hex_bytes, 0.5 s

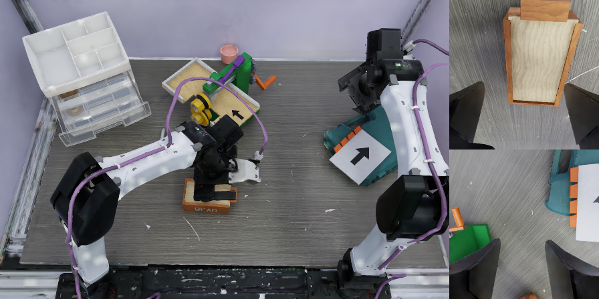R 320 743 569, 19 82 53, 56 35 -75, 50. L -37 893 402, 22 97 5, -4 7 -100, 88. Camera 980, 0 87 49, 100 0 0

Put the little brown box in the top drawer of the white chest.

8008008008008008007038048007FD7FA8047FF000
